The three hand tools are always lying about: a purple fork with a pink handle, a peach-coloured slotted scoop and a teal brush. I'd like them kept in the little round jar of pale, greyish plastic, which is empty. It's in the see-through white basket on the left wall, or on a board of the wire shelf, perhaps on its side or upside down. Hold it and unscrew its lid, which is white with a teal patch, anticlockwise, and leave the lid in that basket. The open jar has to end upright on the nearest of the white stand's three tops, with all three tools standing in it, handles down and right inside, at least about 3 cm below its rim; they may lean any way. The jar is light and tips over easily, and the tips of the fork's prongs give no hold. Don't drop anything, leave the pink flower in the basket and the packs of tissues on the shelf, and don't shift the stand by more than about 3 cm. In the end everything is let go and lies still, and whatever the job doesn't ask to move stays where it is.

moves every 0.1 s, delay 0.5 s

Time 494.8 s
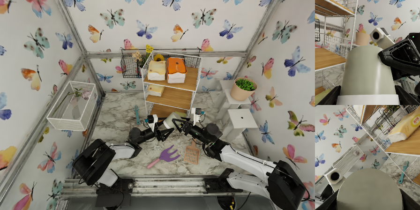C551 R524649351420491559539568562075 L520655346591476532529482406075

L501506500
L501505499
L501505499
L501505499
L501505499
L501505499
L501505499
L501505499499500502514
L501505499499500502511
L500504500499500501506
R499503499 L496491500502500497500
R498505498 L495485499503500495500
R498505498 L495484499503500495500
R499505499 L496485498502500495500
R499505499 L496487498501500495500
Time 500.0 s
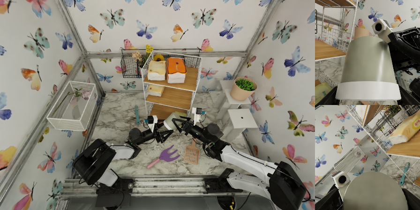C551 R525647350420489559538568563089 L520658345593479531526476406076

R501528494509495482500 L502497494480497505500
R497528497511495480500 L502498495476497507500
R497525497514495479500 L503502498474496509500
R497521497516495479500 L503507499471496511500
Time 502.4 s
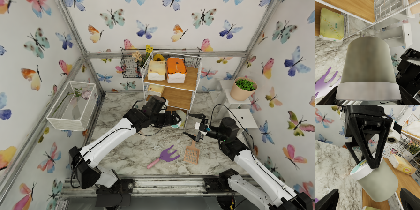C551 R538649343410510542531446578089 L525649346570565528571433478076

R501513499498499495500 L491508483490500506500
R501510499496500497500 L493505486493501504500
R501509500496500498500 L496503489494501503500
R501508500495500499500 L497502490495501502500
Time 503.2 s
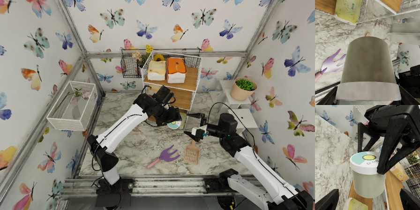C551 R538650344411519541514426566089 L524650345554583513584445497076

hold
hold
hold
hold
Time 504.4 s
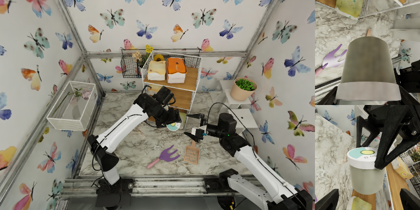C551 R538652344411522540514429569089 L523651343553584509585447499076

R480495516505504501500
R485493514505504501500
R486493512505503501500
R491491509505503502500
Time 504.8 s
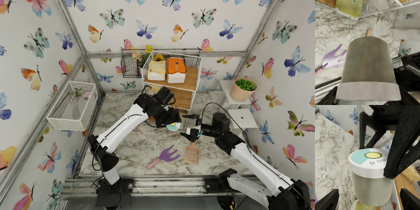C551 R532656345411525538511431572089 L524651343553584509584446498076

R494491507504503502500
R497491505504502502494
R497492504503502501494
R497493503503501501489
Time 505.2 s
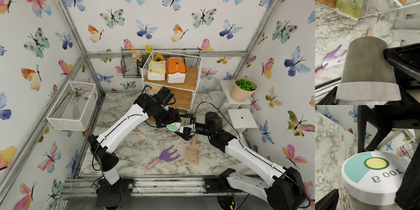C551 R527658348412527539511431572089 L524651343553584509584447499076

R497493503503501501489
R498494503503501501489
R498496502502501500489
R499497501502500500489
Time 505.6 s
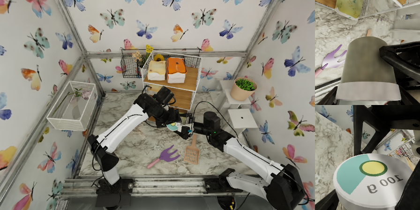C551 R525658350412525541513430571085 L524651343553584510584446499076

R499496500502500500494
R499497500501500500494
R499497500501500500494
R499497500501499500504
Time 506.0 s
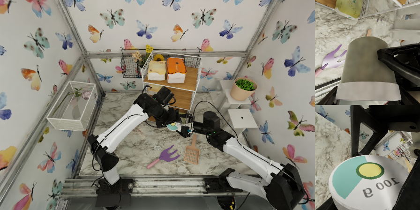C551 R525657350412525542513430570073 L524651343553584510584446498076

R499498500502500501500
R499498500502501502500 L501500499499499499500
R500498501505505505500 L501500499496495495500
R500498501507509509500 L501500499493491491500
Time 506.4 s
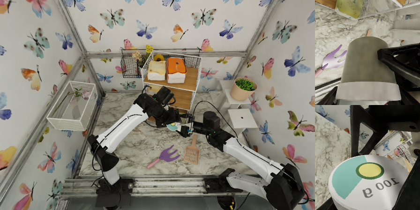C551 R525657351413525542513429569072 L523651343553584510584446498076

R501498501510513513500 L503500499490487486500
R504494504513517516500 L507496500488483482500
R506490507515520518500 L509492503487481479500
R508486508516522519500 L511489504487480477500
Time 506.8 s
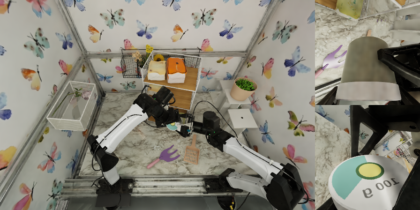C551 R524657351413524542514429569072 L523651343553584510584446498076

R509486509516523519500 L512489505487480476500
R510487508516522519500 L513490504487480477500
R513487507515521519500 L513489504488482478500
R514487505514520518500 L513487501488484479500
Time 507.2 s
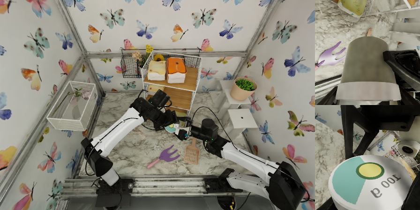C551 R522659349415514551526427563072 L521653341558581510580441510076

R515487504510515513500 L512485498491490483500
R514489502508511509500 L510484494493495487500
R513492501505507505500 L508485491496499490500
R510500500503505502500 L504490489496501494500
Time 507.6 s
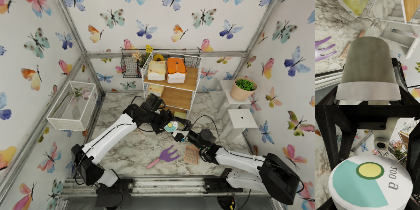C551 R521658350425494566547425547072 L520653342568572516565431533076

R508505500501503500500 L502496490496502497500
R507508500 L501499490497502499500
R505509500 L500499490497501500500
R503507501 L499499492
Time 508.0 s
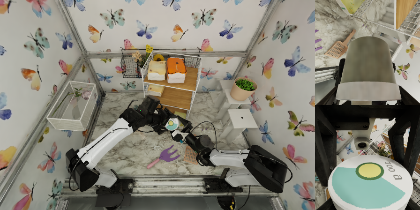C551 R523654352435478573561428533072 L521649343575563521549426545076

R502506501 L498500493
R501503501 L498501496
L498503497
L498504498
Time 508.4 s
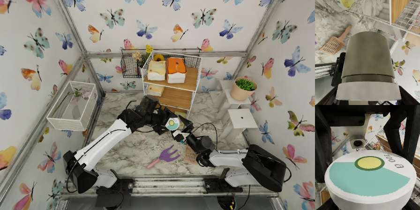C551 R524653351438474574564429529072 L522647341578560520547424546076

L498504498
L498503498
L498502499
L498501500
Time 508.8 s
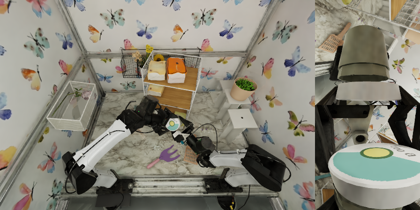C551 R525655351438476574563428529072 L522646340579559519546424546076

hold
hold
hold
hold
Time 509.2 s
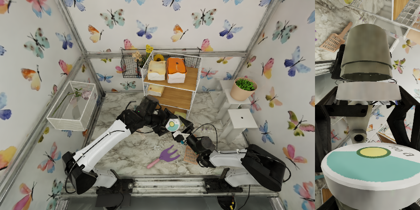C551 R525655351438476575563428529072 L522646339578560518547425547076

hold
L495497501
L491494499501499501500
R503499500499500501500 L479493507502495505500
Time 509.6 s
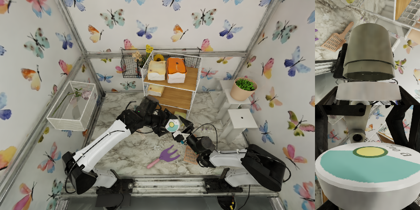C551 R525655351438476575563428529072 L522646339578561518547426547076

R505499500 L468493515503492508500
R506499499 L466495520504492509500
R516496499497501505500 L463498521504492511500
R526494500495501508500 L461500520504492513500
R534493501494502510500 L458500522505491514500
R525494500495501509500 L467503518503493512500
R525496501494501510500 L466503516503493512500
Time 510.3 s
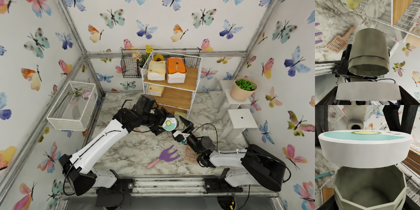C551 R526656352438476575563428529072 L516644341574563523547427549076

R530497503492501511500 L463501517503493513500
R540496506491503513500 L457498520504491514500
R530495503493501511500 L466500517503493512500
R527496505492501511500 L467502514502493513500
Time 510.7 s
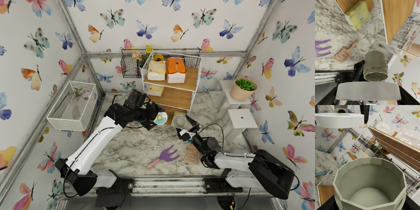C551 R535654352443474578569433528072 L505641348566568533549428550076

R528499507491501511500 L464502514502493514500
R536497510490504512500 L458498517503491514500
R527498507492502510500 L465499514502493512500
R525498507492502509500 L466499511502493513500
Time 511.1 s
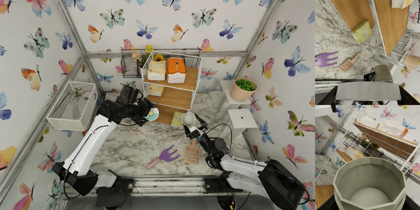C551 R547651354451471582578443526072 L494638352556571543550430551076

R527498509491503509500 L464498510502493514500
R536493511491506511500 L458495512502491515500
R527490509493504510500 L465497511502493512500
R526487508494504510500 L465497509501493513500
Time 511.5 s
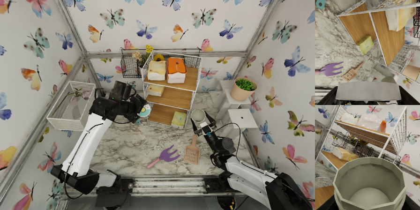C551 R559648356460469586586454524072 L483635356545574551552432552076

R529486508494504510500 L463498507501492514500
R538484508493507510500 L458492508502491515500
R529484506495505509500 L465495507501493513500
R527487505494505509500 L464496506501492513500
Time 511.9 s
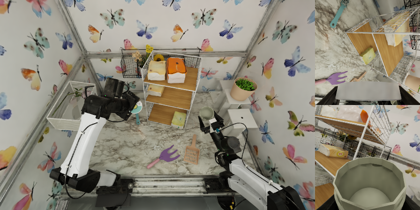C551 R570647358469472591591463519072 L473631359533574558554435553076

R530491505493505509500 L463496505500491514500
R539490505492508509500 L457493505501490515500
R529489503494506507500 L466495505500492512500
R526490500494505507500 L464495504500492513500
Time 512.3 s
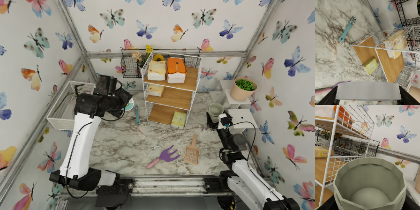C551 R581645361479474594595472513072 L464627360522574563555437555076

R529494500493506508500 L463494504499491514500
R538494499491509509500 L457491504500489515500
R541496498491510509500 L454488504501488516500
R540499497490510510500 L453489503501487517500
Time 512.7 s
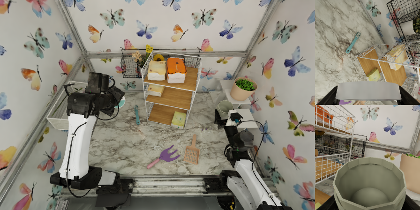C551 R595643362493479598598481503072 L452622361506572569556440557076

R536503497490509509500 L454489504500487516500
R531507496491508509500 L453490504499487516500
R528510497491506508500 L451491504498486516500
R523510497493505507500 L454494503497487516500
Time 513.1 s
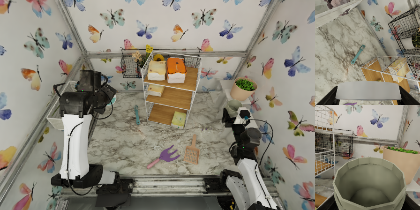C551 R607643362504486599599488494072 L441617361492569572556443561076

R514509498496503505500 L453498504494486515500
R505506498499501503500 L450500505492486515500
R500505499 L453502505492487514500
R499505498 L457509506490488512500
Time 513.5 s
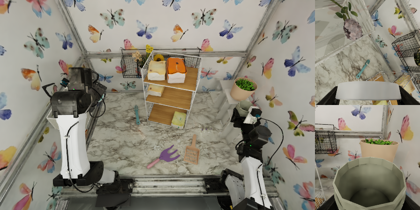C551 R620645360518496598598495482072 L428611361474564572554448566076

R499503499 L462511506490490510500
R499499499 L465511508491491509500
R499496499 L469511509492493508500
R499497499 L474508509493494507500
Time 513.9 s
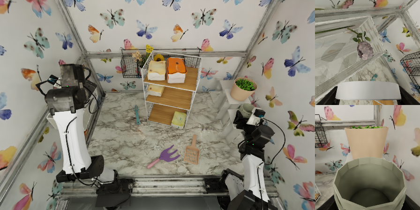C551 R626651360522504597597500477072 L415609361456560567550455574076

R499497499 L479507508495495506500
R499497500 L481508510495496505500
R499497500 L482507509496497504500
R499498500 L482508509495496504500
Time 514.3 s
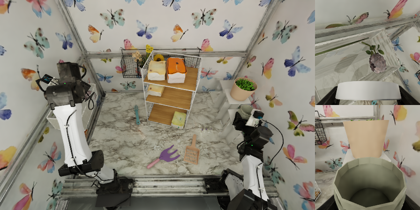C551 R626654360522505597597500478072 L405611362445561557546465582076

R499498500 L482510510495496503500
R499498500 L482510511495497503500
L483508509496497503500
L486505508497498503500
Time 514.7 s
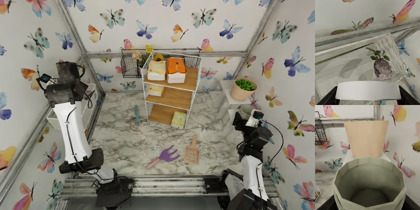C551 R626654359522505597597500478072 L401612362441561554544468584076

L489504508497498503500
L490504508497498503500
L490504507498498503500
L491504506498498502500
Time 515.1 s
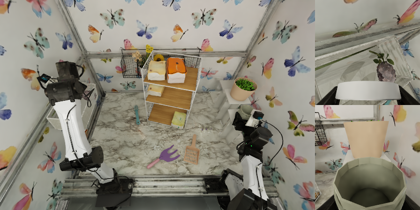C551 R626654359522504597597500478072 L398614363439562550542472586076

L492504506498498502500
L493505505498499502500
L495503504
L497501502
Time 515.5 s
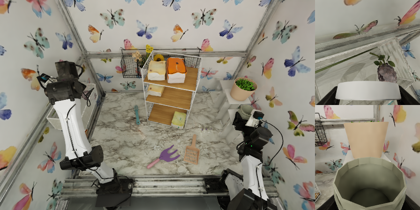C551 R626653360522503597597500478072 L397614364439562550542472586076

hold
hold
hold
hold
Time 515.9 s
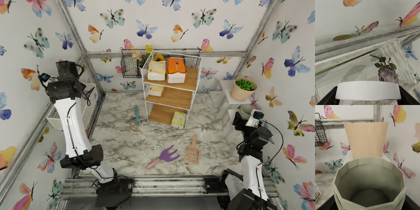C551 R626653359522503597597500478072 L396615365437561548542474587076

hold
R500501500 L497508500498500498500
R500503500 L494514501497500496500
R500503500 L490526501495500493500
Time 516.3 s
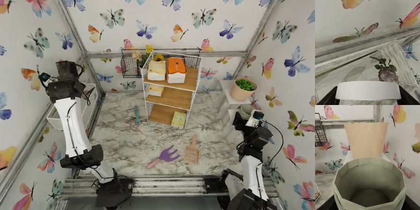C551 R626653359522503597597500478072 L395615365437561548542475587076

R500503500 L489535504495501491500
R500503500 L495527505497503492500
R500504500499500500518 L497524505499504493500
R500504500498500501518 L498521504502504494500
R500504499498500501512 L496527502501503494500
R500505499 L497525502502503495500
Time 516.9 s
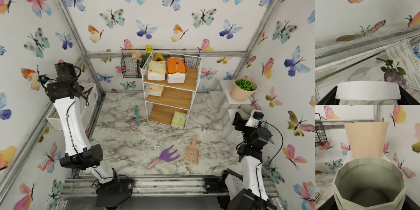C551 R626653359522503597597500478072 L391620365437565543538478590076

R499503492 L498516504505503497500
R498502485 L499510504506503498500
R496499477 L501501504506503499500
R494501476497499501500 L502497504506502500500
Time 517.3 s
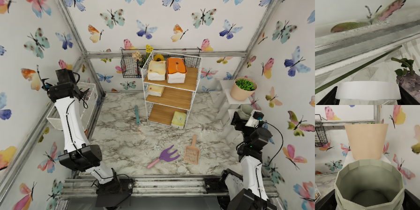C551 R626653359522502597597500478089 L388633365442573537537483591076

R493506479496498502500 L502498504504502499500
R494509483495498503500 L502499503504502499500
R496514491494498504500 L502499503503502499500
R496513492494498504500 L503499502503502499514
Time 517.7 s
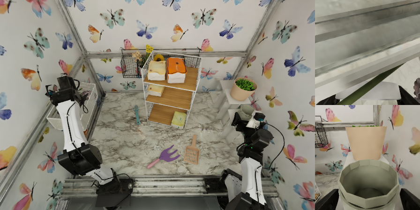C551 R625651356523500597597499477089 L386642365445575536536483592076

R496510493495498503500 L503499502502501499509
R496507491497499502500 L503499502502501498505
R496504491497498502500 L504497501502502498500
R496504492497498502500 L504497501
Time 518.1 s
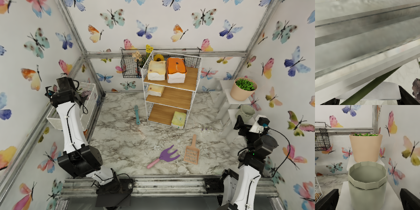C551 R624647348524497597597498476089 L385642365445574538537481591076

R497504493497499502500 L503497500
R496502495498498502500 L502497500
R496501496 L501497499
R498501497 L500496499
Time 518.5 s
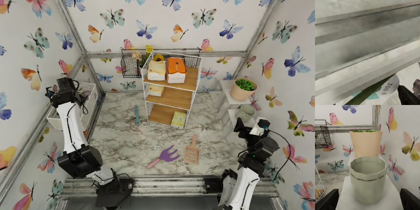C551 R623648346523500597597499477089 L385642366445574539537480591086

R498500499 L500496499
L500496499
L500497499
L500498499
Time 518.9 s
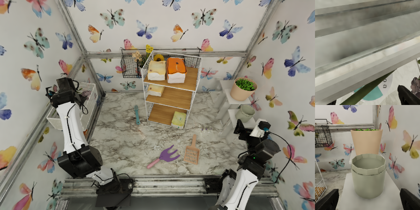C551 R622649344523501597597499477089 L386643366447575540538479590086

hold
R500498499
R500496499
R500496500
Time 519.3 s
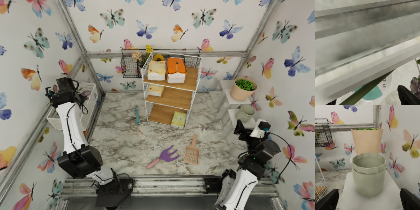C551 R622649343522501598598500478089 L386642366447574540538479590086

R499497500
hold
hold
hold
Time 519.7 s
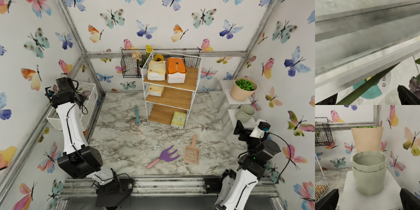C551 R622650343522503598598501478089 L386642366447574541538478590086

R497499499498501502494 L502495499
R493498499496502504494 L503489500
R485497495492503507489 L507476500501499502500
R481499490489505510489 L511471501500499502500
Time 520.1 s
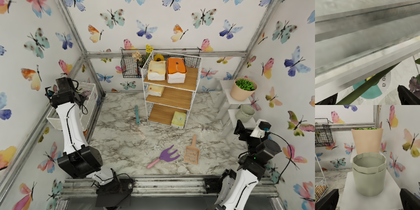C551 R622649343522502598598500478089 L386642366447574541538478590086

R488504489489506510489 L509484501
R491515488487507512489 L511487501497499502500
R492524488484507513489 L512487500497499503500
R486524487483505513489 L514479502499499505500
R484521486483504513489 L519476508501501506494
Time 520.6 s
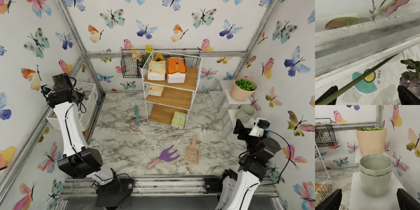C551 R617646343520506598598502480077 L387633365445570544539475589086

R486523486482504513492 L524481512500504506494
R489526488483504513500 L524489514498505505489
R490528491482503512500 L527499520497508504489
R488528493482502511500 L530506524496510503489
